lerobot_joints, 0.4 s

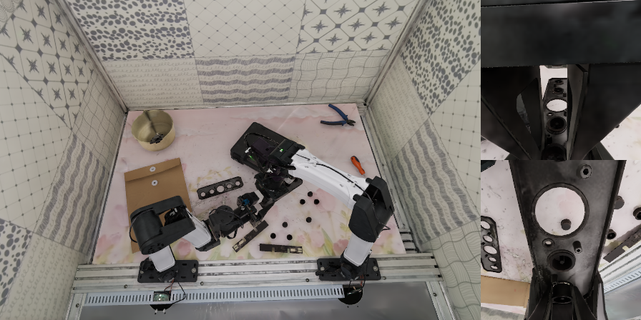R joints 48 102 90 -74 -12 103, 206 -28 145, -13 20 -97, -82 -57 -1, 20. L joints -62 98 18 76 -7 4, 205 -32 129, 57 -82 -7, -82 -57 -5, 49. Camera -139 38 977, 51 2 -86, -1 -100 -2
{"right_j1.pos": 47.6, "right_j2.pos": 101.5, "right_j3.pos": 89.9, "right_j4.pos": -74.2, "right_j5.pos": -12.4, "right_j6.pos": 102.7, "right_grip.pos": 21, "left_j1.pos": -61.8, "left_j2.pos": 98.0, "left_j3.pos": 17.5, "left_j4.pos": 76.5, "left_j5.pos": -6.6, "left_j6.pos": 4.0, "left_grip.pos": 53}

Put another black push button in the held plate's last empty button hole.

{"right_j1.pos": 47.8, "right_j2.pos": 102.0, "right_j3.pos": 89.8, "right_j4.pos": -74.0, "right_j5.pos": -11.4, "right_j6.pos": 102.4, "right_grip.pos": 17, "left_j1.pos": -61.7, "left_j2.pos": 98.2, "left_j3.pos": 17.4, "left_j4.pos": 76.8, "left_j5.pos": -6.3, "left_j6.pos": 4.1, "left_grip.pos": 27}
